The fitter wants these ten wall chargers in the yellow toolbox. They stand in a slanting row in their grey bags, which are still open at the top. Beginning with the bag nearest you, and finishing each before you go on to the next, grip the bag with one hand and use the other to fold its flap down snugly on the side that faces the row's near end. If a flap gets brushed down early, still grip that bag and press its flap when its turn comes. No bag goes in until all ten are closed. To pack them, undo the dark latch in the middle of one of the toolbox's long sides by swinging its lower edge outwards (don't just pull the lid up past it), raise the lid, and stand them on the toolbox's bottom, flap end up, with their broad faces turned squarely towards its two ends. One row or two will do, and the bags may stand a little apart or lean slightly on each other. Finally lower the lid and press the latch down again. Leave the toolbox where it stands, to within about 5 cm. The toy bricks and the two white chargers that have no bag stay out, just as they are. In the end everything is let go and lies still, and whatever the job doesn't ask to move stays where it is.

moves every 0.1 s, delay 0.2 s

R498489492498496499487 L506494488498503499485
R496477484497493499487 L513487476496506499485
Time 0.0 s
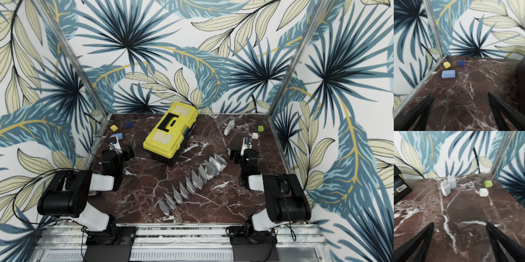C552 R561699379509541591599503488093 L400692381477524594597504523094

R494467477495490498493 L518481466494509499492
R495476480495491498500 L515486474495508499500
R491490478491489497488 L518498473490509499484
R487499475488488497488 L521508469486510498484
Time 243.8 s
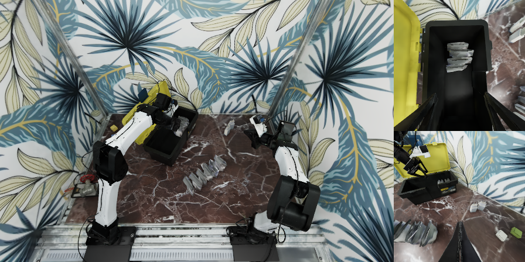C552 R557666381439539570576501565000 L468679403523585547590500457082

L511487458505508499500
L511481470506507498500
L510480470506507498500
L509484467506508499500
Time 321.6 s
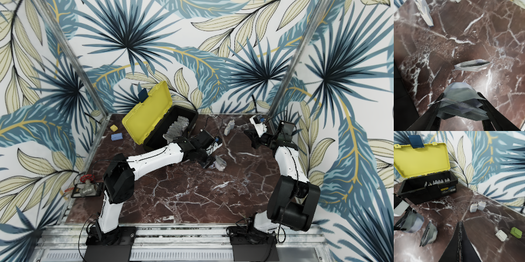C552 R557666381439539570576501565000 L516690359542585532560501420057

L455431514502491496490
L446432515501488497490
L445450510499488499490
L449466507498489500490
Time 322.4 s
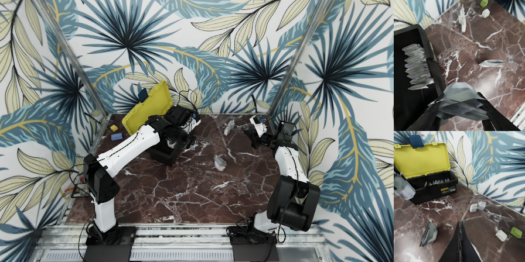C552 R557666381439539570576501565000 L492668372535585539573501432057

L465484502500491498490
L466487502500491499490
L464490503499490499490
L458492505499488500490
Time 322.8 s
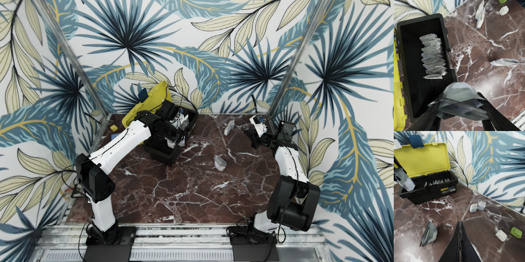C552 R557666381439539570576501565000 L479668377529587541581501441057

L464491503500490499490
L467496502500491499490
L468501503500491499490
L471501504501491499490
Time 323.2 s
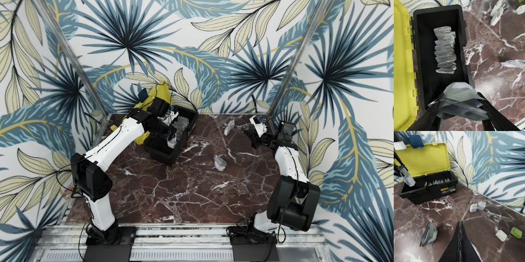C552 R557666381439539570576501565000 L467669381523588541586501449057

L478510506502493499490
L488518507504495498490
L495521506504497497490
L499522508506497497490
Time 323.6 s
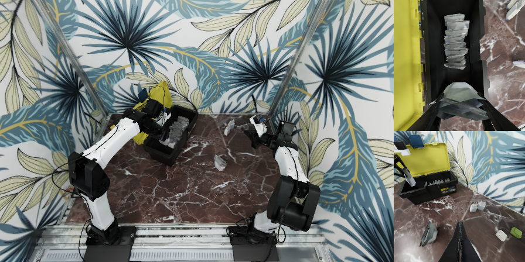C552 R557666381439539570576501565000 L459678383518591538590501456057

L501519511507498496490
L503518510507498497490
L503515510507498497490
L503507509506498497490
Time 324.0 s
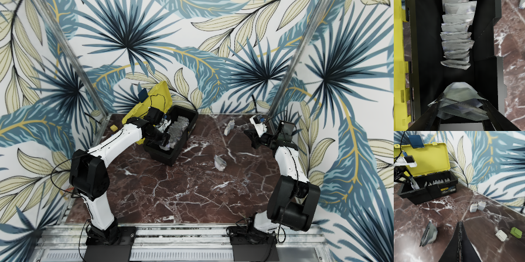C552 R557666381439539570576501565000 L458689383518591538590500456057

L503507509505498497490
L503508508504498498490
L502512507503498498490
L501513505
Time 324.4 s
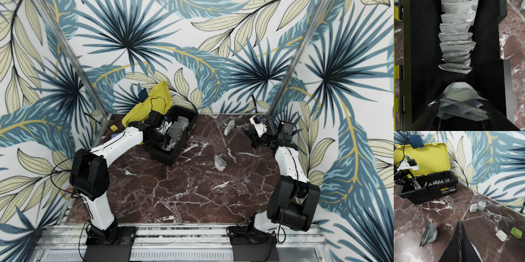C552 R557666381439539570576501565000 L459691385519589541590501456057

L500511504
L501509504
L500508504
L500509504
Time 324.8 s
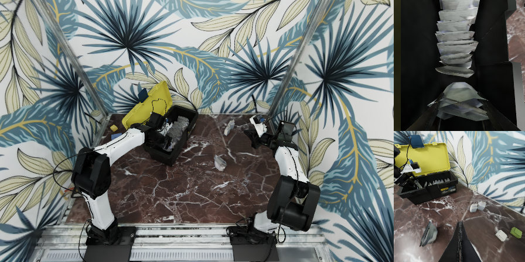C552 R557666381439539570576501565000 L459695386520589542590500456057

L500507502
L500505501
L499502501
hold
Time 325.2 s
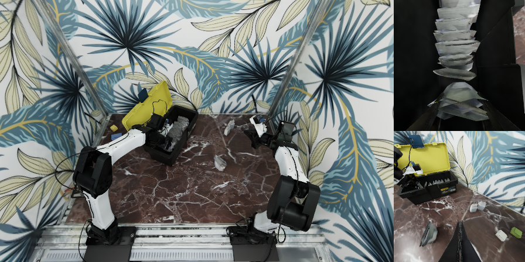C552 R557666381439539570576501565000 L459698387520589542590500456057

hold
hold
hold
hold
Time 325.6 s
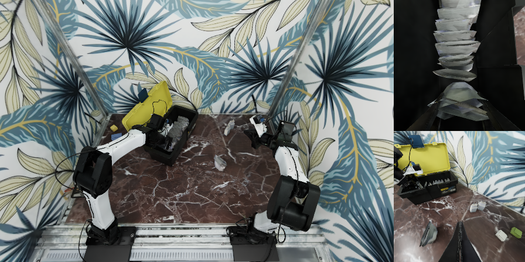C552 R557666381439539570576501565000 L460698387520588542590500457057

L502503506
L504506511
L505508512
L505508513
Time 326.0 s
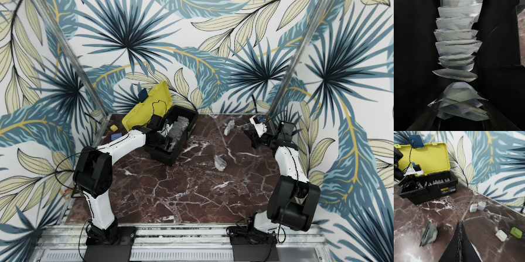C552 R557666381439539570576501565000 L460699388520588543591500458057

L505502513
L505498514503500500490
L505496512503500500490
L504498511
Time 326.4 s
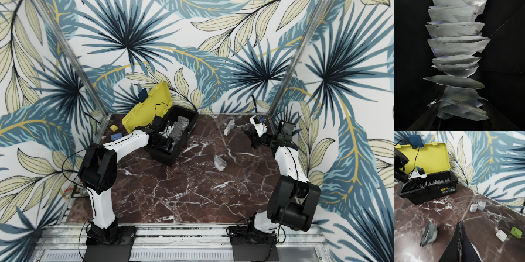C552 R557666381439539570576501565000 L460704389519589541591500458057

L504500510
L503500509
L503499509
L503498509
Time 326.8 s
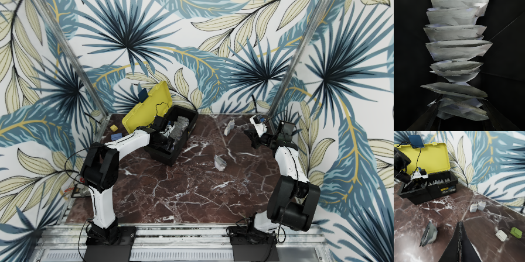C552 R557666381439539570576501565000 L461706391519589541591500458057

L503498508
L503498508
L503498507
L502498507
L502498506
L502498506
L502498505
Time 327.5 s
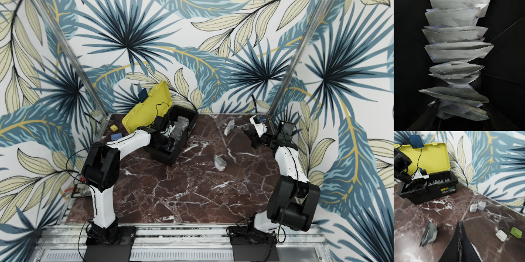C552 R557666381439539570576501565000 L461706392520589542591500458057

L501498503
L501498501
hold
hold
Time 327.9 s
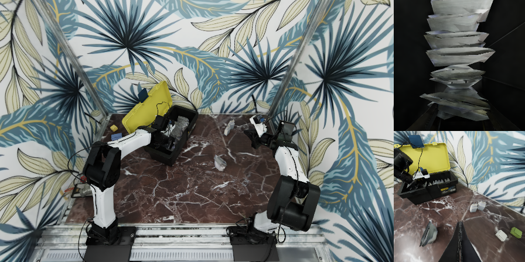C552 R557666381439539570576501565000 L462706393519588543591500458057

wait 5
L500499500500500500518
L500499500500500500518
L500499500500500500514
hold
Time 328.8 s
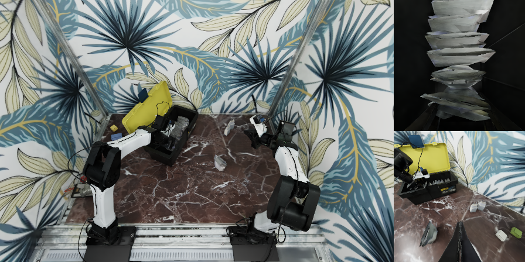C552 R557666381439539570576501565000 L462706394519588543591501459066

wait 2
L499483496
L498465493
L495445488502500499505
L492430482504500498505
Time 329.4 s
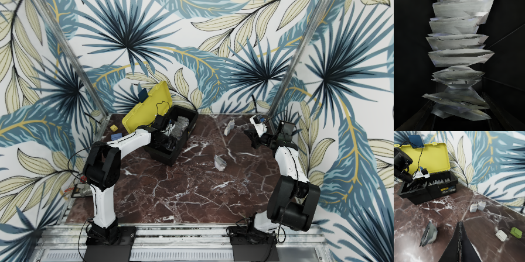C552 R557666381439539570576501565000 L462705394519588543591501459073

L495427475506501497507
L500432471506503497505
L513457468502505499500
L527477466498508501500
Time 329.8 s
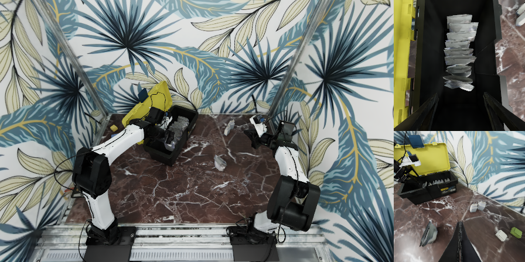C552 R557666381439539570576501565000 L460685390521585548591501459081

L532491469497508501500
L533498470496507502500
L532499473496506502500
L535499474497507501500
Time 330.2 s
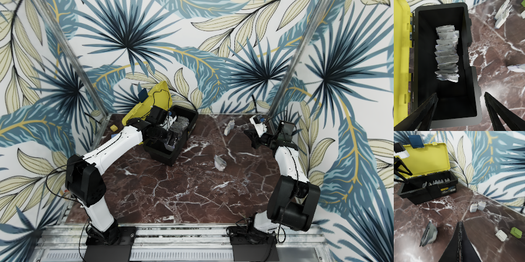C552 R557666381439539570576501565000 L468677381526584547587501451082

L527500480497505501500
L527506480496505502500
L529509480496505503500
L536510477496506503500
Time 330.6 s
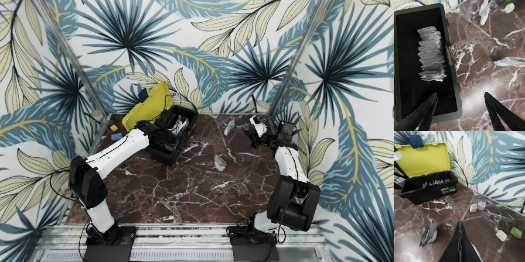C552 R557666381439539570576501565000 L479675373529585544582501443082

L529510480496505503500
L527509481496505503500
L528509480496505503500
L534510477495506503500
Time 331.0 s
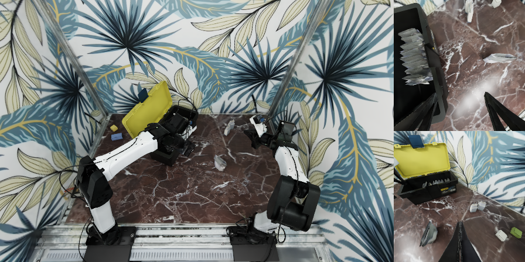C552 R557666381439539570576501565000 L489676367531586540577501437082

L528511479495505503500
L526516480495505503500
L525521480495505503500
L531523477496506503500
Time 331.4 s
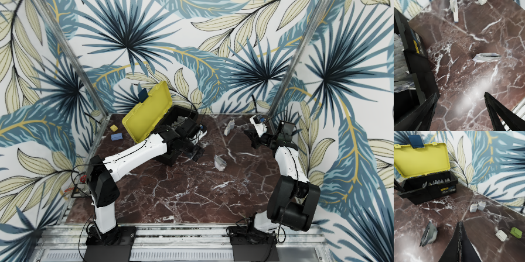C552 R557666381439539570576501565000 L500677360532588535572501431082

L525519481496505503500
L524522485497504502500
L521523489498503502500
L521525490498503501500
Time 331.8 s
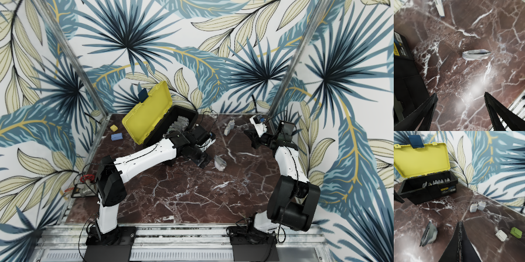C552 R557666381439539570576501565000 L508682354532589531567501426082

L522524489498503501500
L517517493
L515514498499501499500
L514511502
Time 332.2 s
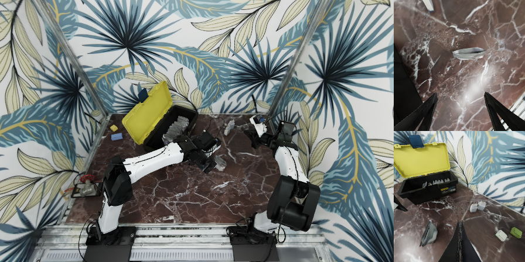C552 R557666381439539570576501565000 L514690351531591527564501423082

L514511503
L513512501
L512512500
L511511499499501500500
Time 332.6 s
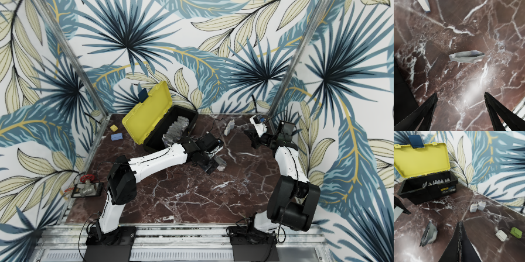C552 R557666381439539570576501565000 L516692352532591528564501423082

L512511500
L511511499
L508509498
L506508497
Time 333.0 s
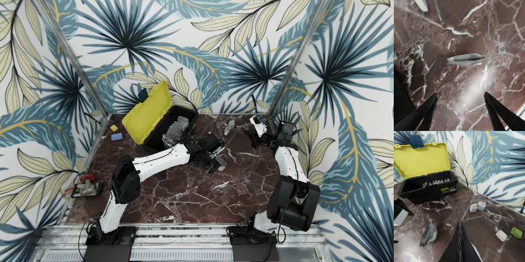C552 R557666381439539570576501565000 L518693353532591528564501423082

L505506497
L505506497
L505506497
L505506497
L504505497
L502503498
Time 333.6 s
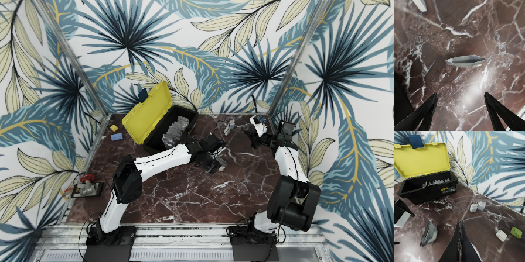C552 R557666381439539570576501565000 L519694353532591528564501423082

hold
hold
hold
L509509507499499500500
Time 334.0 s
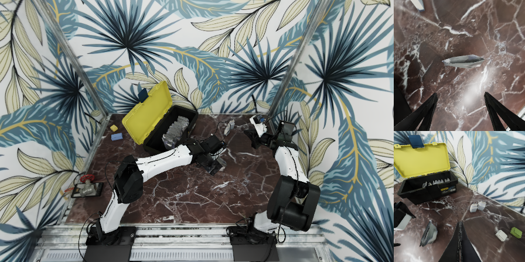C552 R557666381439539570576501565000 L520695352532591527563501423082

L517517513
L517521514499498501500
L512524512498498502500
L508518510
L508512511
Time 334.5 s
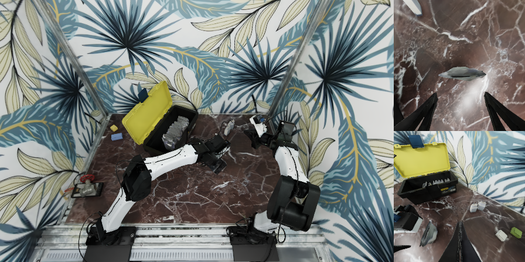C552 R557666381439539570576501565000 L526700356533590528564500423082

L504510509
L501510507
L498511505498500503500
L498510504498500503500
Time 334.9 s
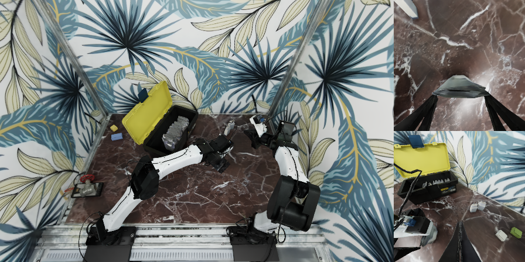C552 R557666381439539570576501565000 L531703359534590528565500424082

L498510504498500503500
L498510504498500503500
L497510504498500503500
L495509502498500503500
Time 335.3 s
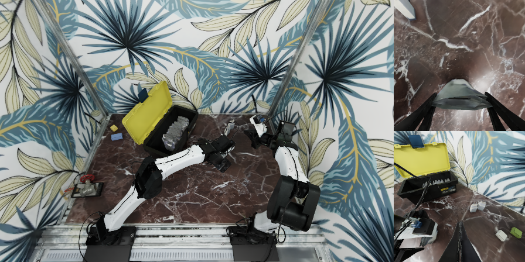C552 R557666381439539570576501565000 L533705361534590528565500424082

L493507501498500503500
L492505500498500503500
L493505501498500503500
L493504500498500503500
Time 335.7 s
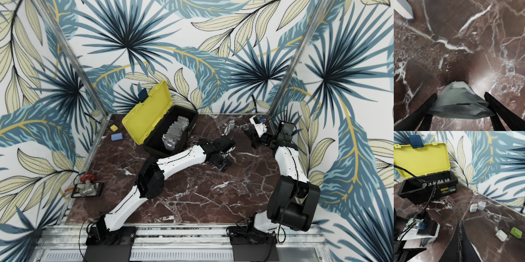C552 R557666381439539570576501565000 L534706361534590528565500424082

L493505500498500503500
L493505499498500503500
L495504500
L497503501
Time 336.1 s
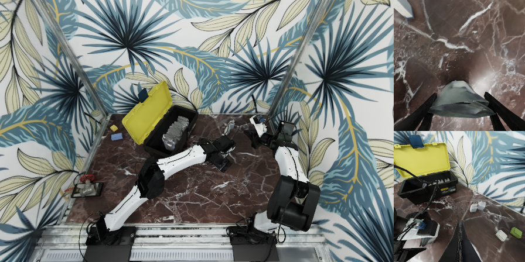C552 R557666381439539570576501565000 L533707361532591527565500424082

L498501502
hold
hold
L501498500
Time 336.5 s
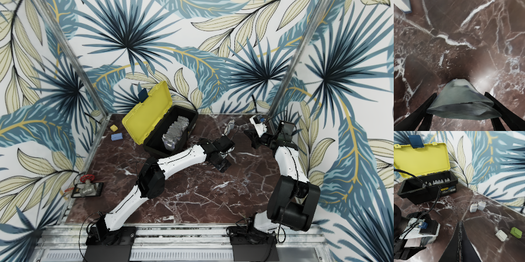C552 R557666381439539570576501565000 L532708361530592527565500424082

L501498500
hold
L501498500
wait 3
L501498500500500499460
L501498500500500499460
L501499500500500499476
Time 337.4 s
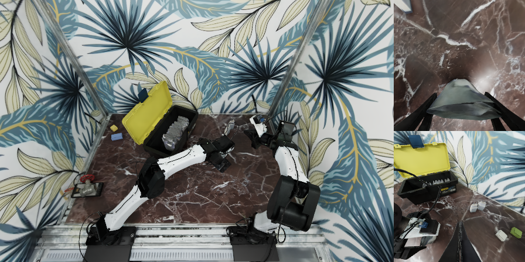C552 R557666381439539570576501565000 L532708361530592527565501424073

L501499500501500499484
L501499500501500499484
L500499500501500499484
L497488497
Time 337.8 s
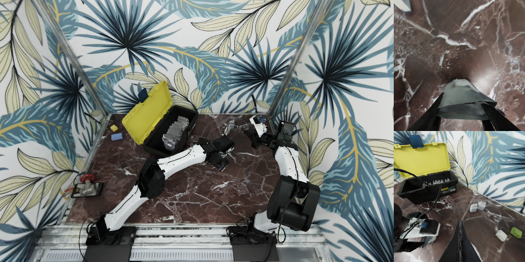C552 R557666381439539570576501565000 L532708361531591526565500424056

L493477493
L486456499503500497490
L480435507505500494490
L476419514507500492490
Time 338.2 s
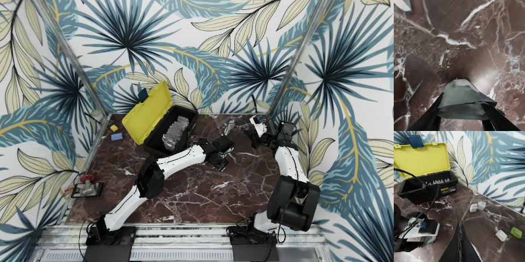C552 R557666381439539570576501565000 L531707361531591526565500424056

L472415519508499491490
L465424515506497494490
L461433510504496496490
L454440505501495499490
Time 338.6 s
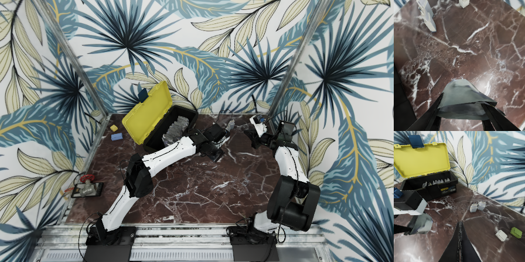C552 R557666381439539570576501565000 L525687366537587532566500425056

L447444503499493500490
L446454501499492501490
L446466499498492502490
L452476497498493502490
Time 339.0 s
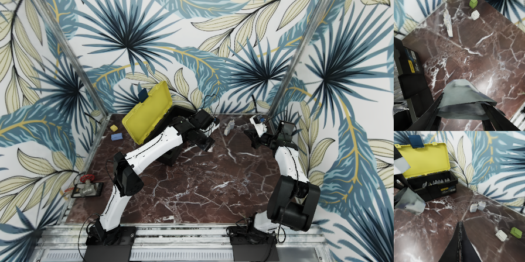C552 R557666381439539570576501565000 L512672370536586536571500430056

L452489497497493502490
L452496499496492502490
L451497500497492502490
L468492501499494500490
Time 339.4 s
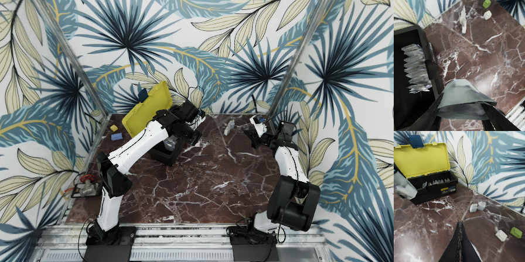C552 R557666381439539570576501565000 L496666372531587537577500436056

L469491500500495500490
L466491501500495500490
L458494501499493500490
L467491502501494500490
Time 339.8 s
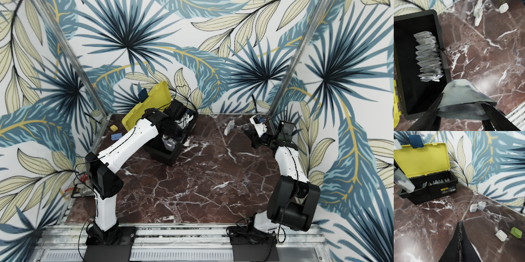C552 R557666381439539570576501565000 L484667374526589537582500443056

L467491502501494500490
L466492502501495500490
L459494502500494500490
L468493503501495500490
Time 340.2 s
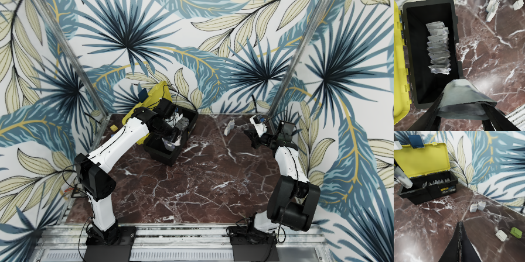C552 R557666381439539570576501565000 L472668376522591536586499449056

L470499503501495500490
L472508503501496500490
L476509501500497500490
L482516505502497500490
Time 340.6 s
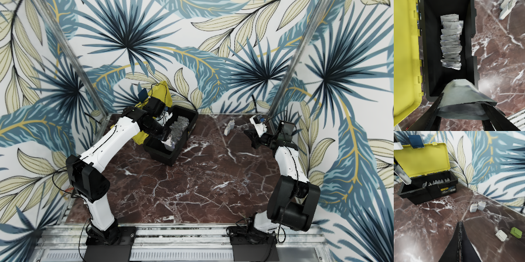C552 R557666381439539570576501565000 L461670377518592536589500455056

L492521507504498499490
L497526506504500499490
L500527509504500499490
L502523512505500498490
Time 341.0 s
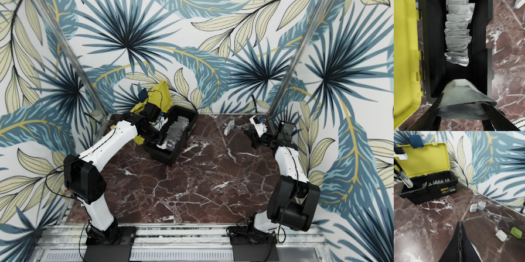C552 R557666381439539570576501565000 L455679377515593534591500458056

L503522512505500498490
L503521511504500498490
L502514509504500499490
L502513509
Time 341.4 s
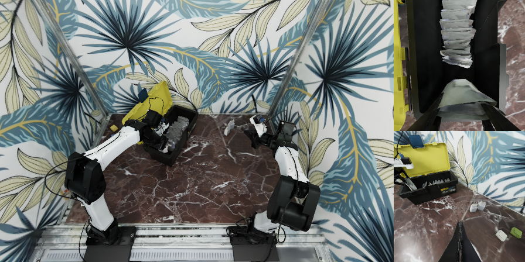C552 R557666381439539570576501565000 L455689378516592535591500458056

L502514509
L501515508
L501516506
L500516504
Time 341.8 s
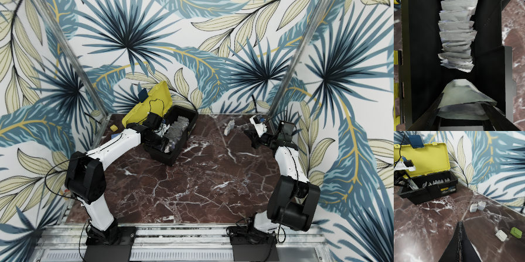C552 R557666381439539570576501565000 L456692380517591538591500458056

L500515504
L500515504
L500515504
L499512503
